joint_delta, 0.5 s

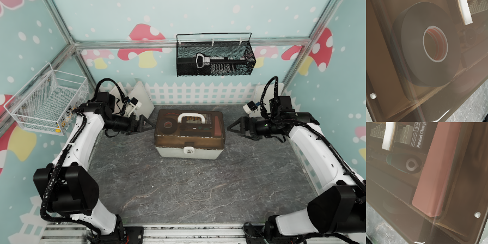R joints -1 88 81 -57 -47 7, 345 -179 244, 30 74 -61, 23 -67 -71, 90. L joints 4 98 93 -68 52 11, 365 198 241, 23 -77 -60, -36 -64 68, 93. Camera -55 44 795, 63 0 -77, -1 -100 0

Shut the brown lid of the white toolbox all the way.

R501497495491494491500 L502506501493506500499
